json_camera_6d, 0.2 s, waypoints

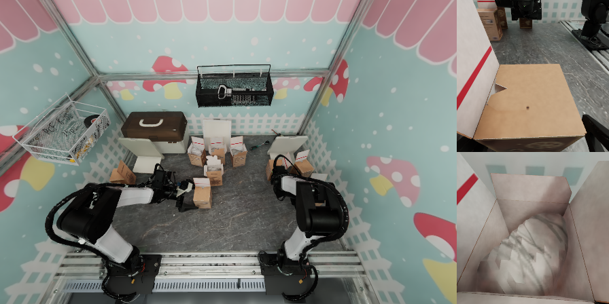R 386 218 775, 87 32 37, 0 76 -65, 92. L -148 217 760, 95 23 21, -4 76 -65, 93. Camera 795, 0 -63 -77
{"right": {"position": [0.386, 0.218, 0.775], "rotation": [0.487, -0.567, -0.664, -0.003, 0.760, -0.650], "gripper": 0.092}, "left": {"position": [-0.148, 0.217, 0.760], "rotation": [0.310, -0.607, -0.732, -0.039, 0.761, -0.648], "gripper": 0.093}}

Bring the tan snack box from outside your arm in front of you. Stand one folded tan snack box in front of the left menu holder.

{"right": {"position": [0.394, 0.214, 0.778], "rotation": [0.488, -0.557, -0.672, 0.023, 0.778, -0.628], "gripper": 0.086}, "left": {"position": [-0.139, 0.221, 0.774], "rotation": [0.327, -0.609, -0.723, -0.014, 0.762, -0.648], "gripper": 0.086}}
